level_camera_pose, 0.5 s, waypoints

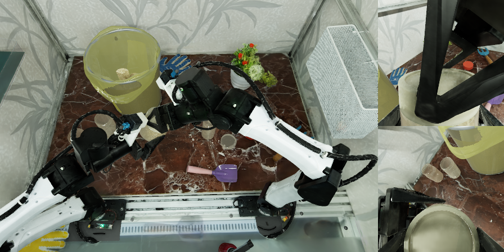R -76 570 327, -75 63 21, 60 52 61, 79. L -101 602 310, 73 23 64, 63 12 -76, 78. Camera 887, 1 89 46, 100 -1 0
R481643332425563521560552561079 L475650328573523564563512424078

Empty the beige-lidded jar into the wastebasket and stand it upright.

R481642331417555508539547579039 L475650328587525543544498410038
